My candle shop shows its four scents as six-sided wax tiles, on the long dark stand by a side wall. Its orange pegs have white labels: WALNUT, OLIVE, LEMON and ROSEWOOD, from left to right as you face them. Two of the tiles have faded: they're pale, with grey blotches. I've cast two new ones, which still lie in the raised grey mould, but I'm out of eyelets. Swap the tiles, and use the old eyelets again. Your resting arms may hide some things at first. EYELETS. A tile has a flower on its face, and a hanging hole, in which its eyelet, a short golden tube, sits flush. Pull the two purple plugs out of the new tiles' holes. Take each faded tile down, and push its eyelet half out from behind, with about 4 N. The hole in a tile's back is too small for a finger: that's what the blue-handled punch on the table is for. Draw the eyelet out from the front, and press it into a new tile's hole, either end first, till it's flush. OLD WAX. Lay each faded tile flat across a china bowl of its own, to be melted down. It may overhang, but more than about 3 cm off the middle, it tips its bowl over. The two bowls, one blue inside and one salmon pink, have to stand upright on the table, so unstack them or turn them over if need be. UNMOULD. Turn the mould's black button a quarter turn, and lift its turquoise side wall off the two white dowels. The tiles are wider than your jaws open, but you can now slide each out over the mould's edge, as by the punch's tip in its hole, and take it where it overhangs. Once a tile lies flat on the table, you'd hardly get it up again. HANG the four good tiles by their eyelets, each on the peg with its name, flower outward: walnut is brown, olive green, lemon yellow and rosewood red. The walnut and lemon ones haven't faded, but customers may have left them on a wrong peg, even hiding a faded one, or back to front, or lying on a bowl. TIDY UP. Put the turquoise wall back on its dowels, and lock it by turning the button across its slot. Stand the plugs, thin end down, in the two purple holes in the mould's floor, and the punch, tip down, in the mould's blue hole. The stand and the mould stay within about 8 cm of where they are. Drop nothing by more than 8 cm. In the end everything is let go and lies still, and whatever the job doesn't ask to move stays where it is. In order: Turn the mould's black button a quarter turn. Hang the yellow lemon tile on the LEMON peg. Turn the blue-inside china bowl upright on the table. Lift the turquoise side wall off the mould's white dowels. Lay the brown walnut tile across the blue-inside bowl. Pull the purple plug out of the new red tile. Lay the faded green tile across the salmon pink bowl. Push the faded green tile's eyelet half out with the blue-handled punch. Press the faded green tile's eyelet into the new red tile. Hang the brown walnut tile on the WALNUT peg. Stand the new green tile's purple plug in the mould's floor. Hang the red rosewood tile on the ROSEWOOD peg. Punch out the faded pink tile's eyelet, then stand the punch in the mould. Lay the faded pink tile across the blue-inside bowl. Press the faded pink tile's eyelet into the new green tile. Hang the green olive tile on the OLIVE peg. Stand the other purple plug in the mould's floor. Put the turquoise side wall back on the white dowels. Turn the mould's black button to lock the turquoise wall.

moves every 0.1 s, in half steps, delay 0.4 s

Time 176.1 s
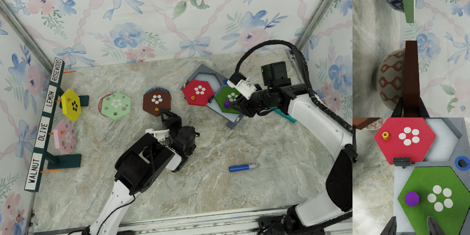C562 R548676359451578538563502577037 L481694364447504585498400503015

hold
R494514507 L500488500
R487526513 L500476500
R481534518 L500460500
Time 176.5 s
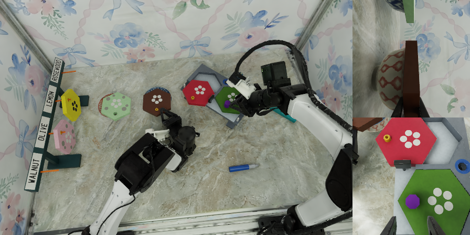C562 R548676360450578539563501578037 L481694364447504585498400503015

R481534518 L500444500
R483528519 L490422489497504503490
R485526519 L482400481497508503490
R492518515500506500500 L465398467492518508490
R500512510500508500500 L458404461491524512490
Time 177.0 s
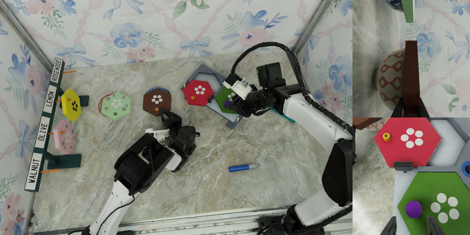C562 R545680361450578537561502579037 L481694364448505585500400506015

R506504508500508500500 L447422455486530517490
R507502506500508498500 L444436458483530521490
R507502504499506498500 L446440457483532521490
R507502504499506498500 L452436458483534521490
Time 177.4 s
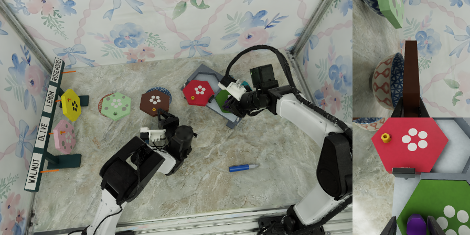C562 R542683363449578537560502580037 L478688359454509588509401515015

R508502502 L453436456485536521490
R506502501 L452438458484536523490
R504502501 L453444456482536525490
L453448454481538528490
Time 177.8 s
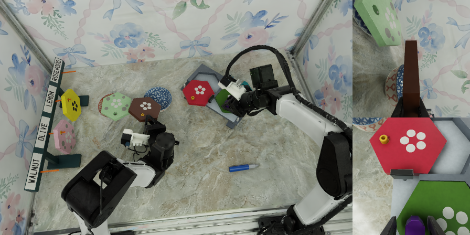C562 R542684363449577537561502579037 L468684350467519592524407528015

L454454452479538528490
L455460448479538530490
L455468446476540531490
L455474444474540533490
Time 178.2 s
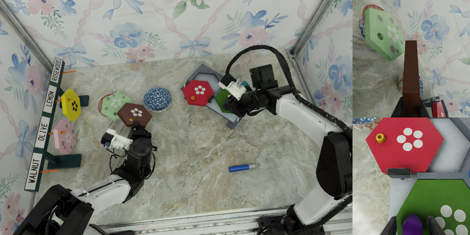C562 R543684364450578538562502578037 L458678341480529594540415535015

L456480443473542535490
L458480443473542535490
L459470447478544534490
L460454452482546533490
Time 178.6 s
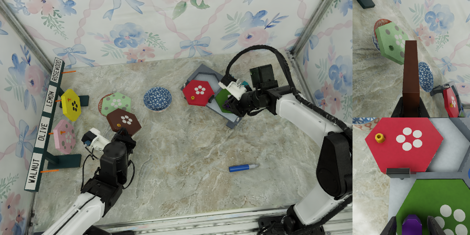C562 R543684364450578538563502578037 L449674332491540591556426538015

L461448454486546532490
L462448452488548534490
L462452452488550534490
L460452452488550536490
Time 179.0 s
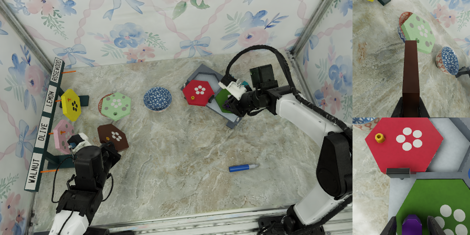C562 R543684364450578538563502578037 L438678321498559580572445543015

L459452454488552536490
L459456454487552538490
L456462453487552538490
L454464452487552538490
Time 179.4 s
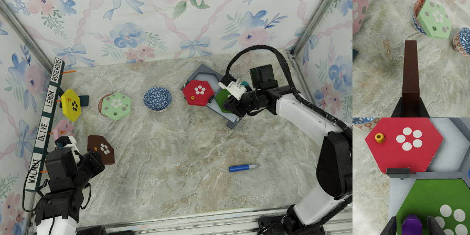C562 R543684364450578538563502578037 L429677311502572569584461538015

L468466470495544532490
L469472485502536527490
L468478495507530522490
L457478498508522518490
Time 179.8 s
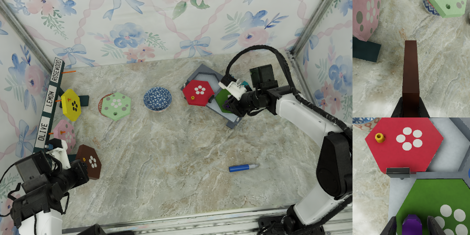C562 R543684364450578538563502578037 L420676302504583556594477527015

L461474507510518517490
L468470515515516516490
L471470520517512514490
L471470520518510512490
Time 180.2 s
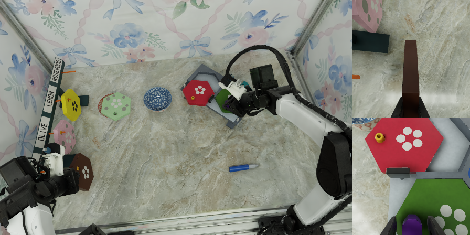C562 R543684364450578538563502578037 L415678295506588548598485515015

L470472522518506512490
L470472524520506513490
L467472525520506513490
L468474523520504513490
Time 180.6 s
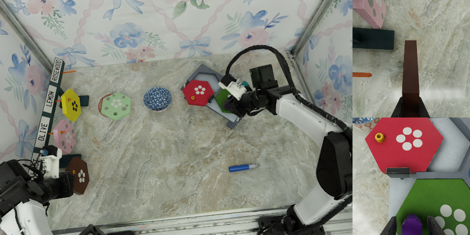C562 R543684364450578538563502578037 L412679294507589546599487511015

L474474523518504512490
L480470524518504512490
L484470523516504510490
L484470523516504510490
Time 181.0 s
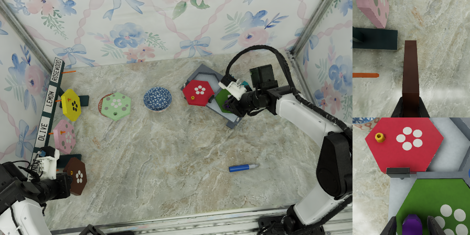C562 R543684364450578538563502578037 L409680293507589546599487510015

L485470521516504510490
L485470521516504510490
L485470519516502510490
L488474516512502509490
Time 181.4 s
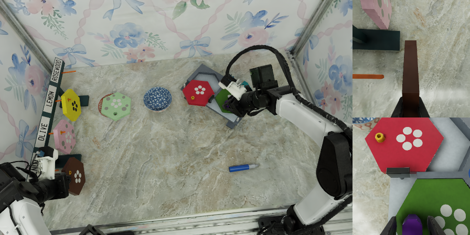C562 R543684364450578538563502578037 L408681294506588546599488509015

L491480512509500506490
L495488505
hold
hold
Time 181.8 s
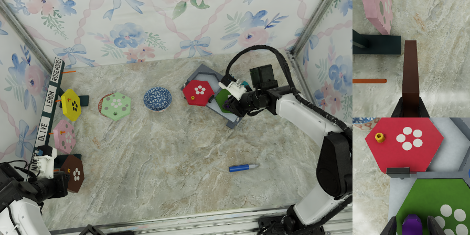C562 R543684364450578538563502578037 L407679295505586550599490507015

hold
hold
R500500500500500500462 L497504497
R500500500500500500462 L492508498
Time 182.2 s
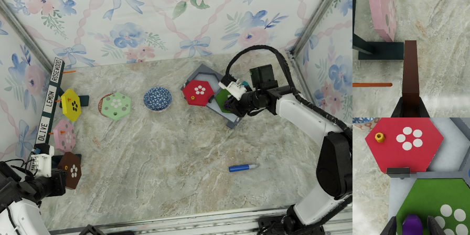C562 R543684364450578538563502578037 L406677297503585553599492507015

R500500500500500500482 L488512497
R500500500500500500482 L486516499
R500500500500500500482 L485518501497504497490
L485520501
L492516500
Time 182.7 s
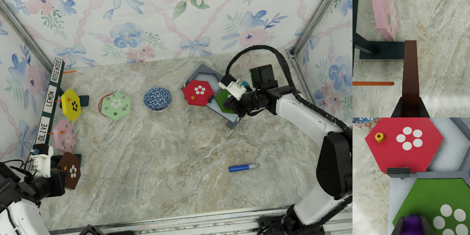C562 R543684364450578538563502578019 L406677296503585553599492508015

L496508501
R500496500 L499504504
R500490500 L500504502
R500486500 L500504502
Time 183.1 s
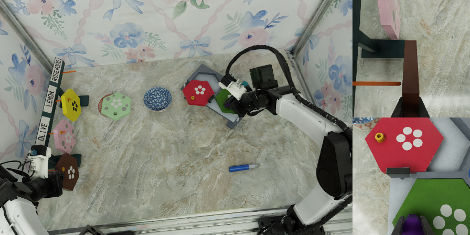C562 R543684364450578538563502578019 L403679296504585552599491508015

R500482500 L500504502
R500478500
R500474500
R500472500
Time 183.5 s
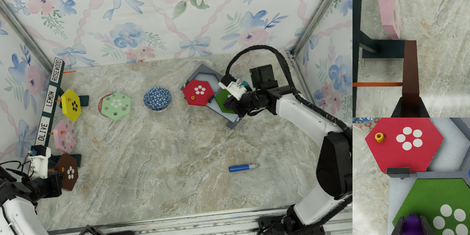C562 R543684364450578538563502578019 L403679296504585552599492507015

R500468500
R500466500
R500464500
R500468500
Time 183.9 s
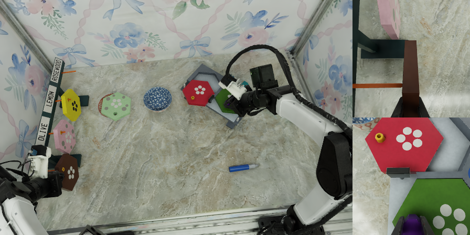C562 R543684364451578538563502578019 L403679296505585552599491506015

R500470500
R500472500
R500472502
R500472500
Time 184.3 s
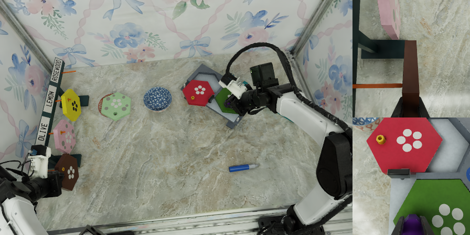C562 R543682364451579537563502578019 L403679296504585552599491506015

R500474502
R500478502
R499482504
R499486506506500501490
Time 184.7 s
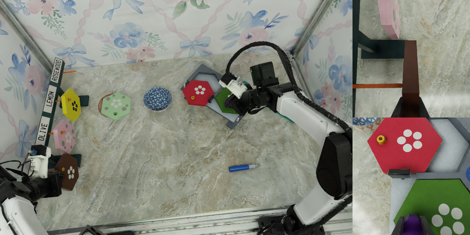C562 R543682363451579537563503578019 L403679296505585552599491506015

R498490508
R498494508
R498496508
R499498506
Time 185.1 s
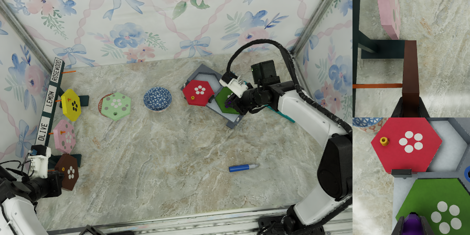C562 R543680363451579536563503578019 L403679296505585552599491506015

R499498506
R499498506
hold
hold
hold
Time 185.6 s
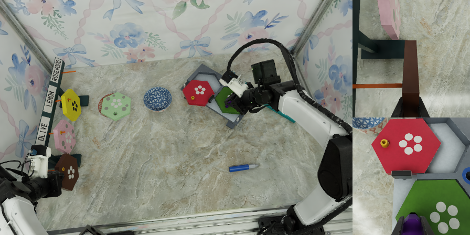C562 R543679363451579537563503578019 L403679296505585552599491506015

hold
hold
hold
L498502500
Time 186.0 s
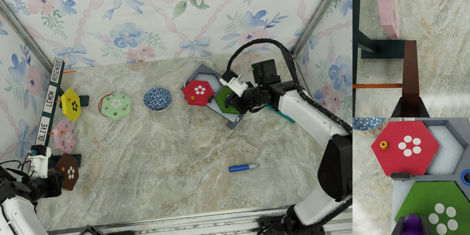C562 R543679364450578538563502578019 L403679296505585552599491506015

L494502499
L490504498
L488502499
L488502499
L487500501
L492500500
L496500501
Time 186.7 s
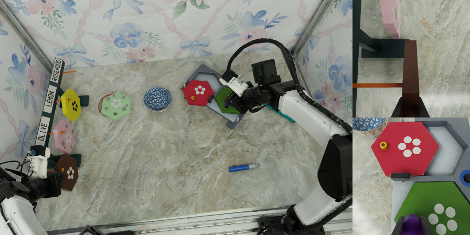C562 R543679364450578538563502578019 L402680296505586551599490507015

hold
hold
hold
L492500500
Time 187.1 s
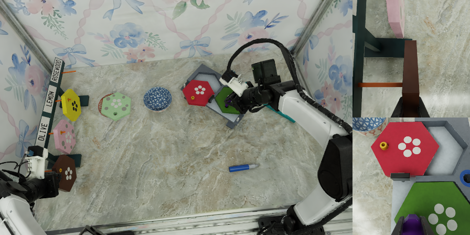C562 R543679364450578538563502578019 L400680296505586551599490507015

L486500499
L482500500
L482500500
L487500501
L487500501
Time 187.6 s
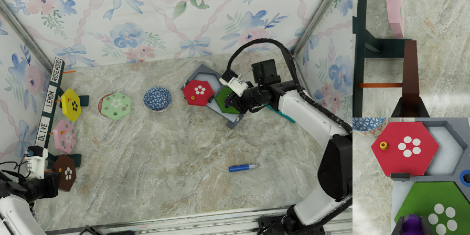C562 R543679364450578538563502578019 L400680296505586552599491507015

L487500501
L490500500
L494500499
hold
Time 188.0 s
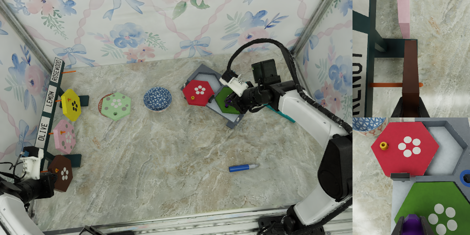C562 R543679364450578538563502578019 L397680296504586552599491507015

hold
hold
L502500500500500500525
L500500500500500500525
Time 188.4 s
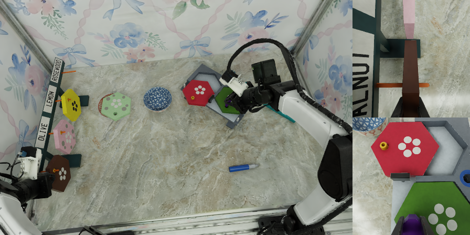C562 R543679364450578538563502578019 L395680296504586552599491507015

L500502500500500500519
L503506495
L504508493
L504508493
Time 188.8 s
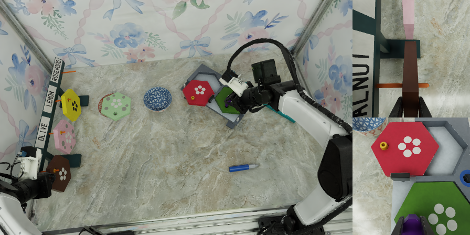C562 R543679364450578538563502578019 L395680296504585552599491506028

L504488482
L503468470
L502446464
L503434462
L525438471499500494508
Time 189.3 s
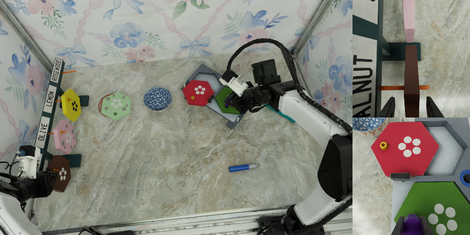C562 R543679364450578538563502578019 L395679296504584553599492506038

L544446479501498486508
L573466505506494475505
L587480522509488469500
L594492536512484466500
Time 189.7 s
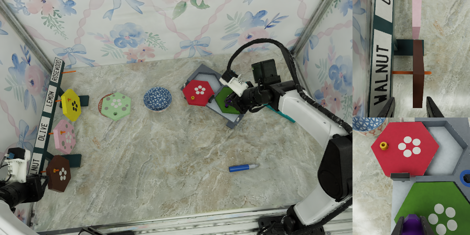C562 R543679364450578538563502578019 L392671292501585553599494508040

L597504543513480462500
L590510544513476460500
L582508546513474460500
L577508549513472462500
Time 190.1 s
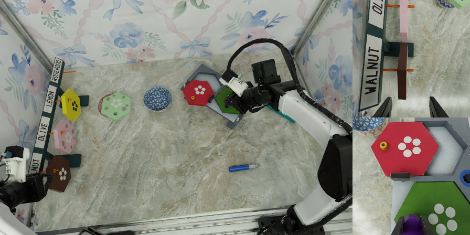C562 R543679364450578538563502578019 L400665292505583556599487509046

L574508552515470462500
L574510554514470464500
L542506539510474474500
L536506541510470476500
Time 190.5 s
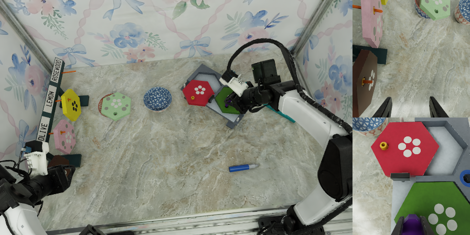C562 R543679364450578538563502578019 L415666299515577562595471514046

L537508545512468476500
L560518551513472472500
L536508541511472480500
L528500548515468481500
